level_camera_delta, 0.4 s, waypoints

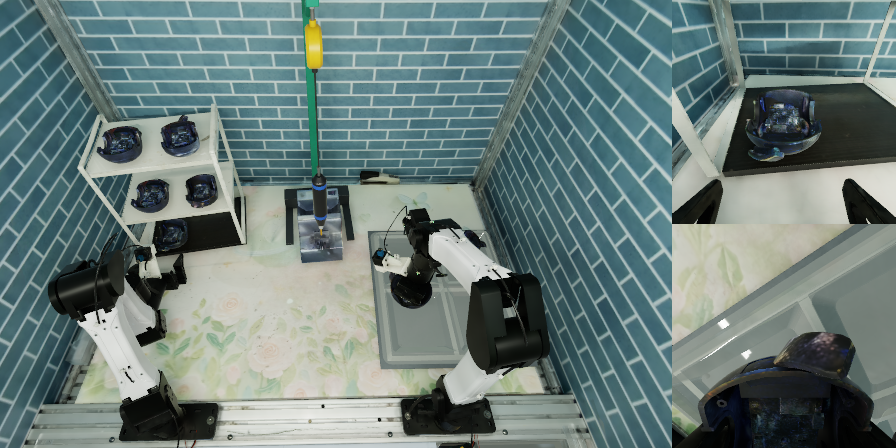R 195 805 425, -6 100 0, 49 3 87, 76. L -479 845 543, -9 19 98, 100 0 9, 89. Camera 896, 1 78 62, 100 -1 0

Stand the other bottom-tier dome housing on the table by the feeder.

R539505496504509501489 L500500500500500500501
